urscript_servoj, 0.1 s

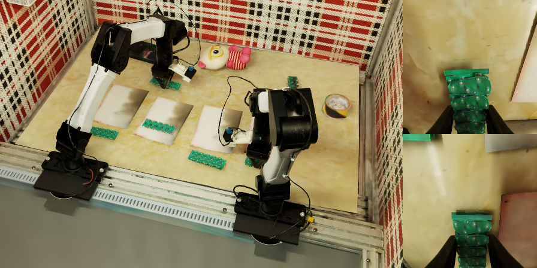R joints 20 77 35 -49 0 -66, 169 -242 22, -2 -1 -100, 100 -7 -2, 36. L joints -20 139 120 -71 -1 77, 444 153 30, -1 2 -100, -99 11 1, 37. Camera -705 -290 1068, 66 18 -73, 26 -97 0
servoj([0.3489, 1.3439, 0.6195, -0.8532, 0.0025, -1.1511]) # right
rq_move(150) # right
servoj([-0.3425, 2.4339, 2.0948, -1.2375, -0.0118, 1.3505]) # left
rq_move(149) # left

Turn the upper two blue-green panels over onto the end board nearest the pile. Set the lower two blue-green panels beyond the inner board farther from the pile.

rq_move(173) # right
servoj([-0.3369, 2.4294, 2.0570, -1.1951, 0.0017, 1.3563]) # left
rq_move(180) # left
